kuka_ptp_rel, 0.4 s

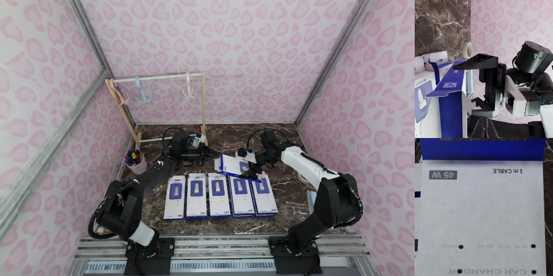R joints 16 93 70 -49 -45 -64, 296 -99 160, 2 74 -67, 100 -3 -1, 89. L joints -24 88 57 8 54 -70, 322 19 234, 17 -96 -24, 3 -23 97, 0. Camera -119 65 876, 64 -1 -77, -1 -100 0

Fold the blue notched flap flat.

R: PTP_REL {A1 1.46, A2 0.01, A3 0.00, A4 0.09, A5 -0.01, A6 0.00}
R: GRIP(87.3)
L: PTP_REL {A1 -0.22, A2 0.19, A3 0.05, A4 -5.83, A5 -0.16, A6 5.29}
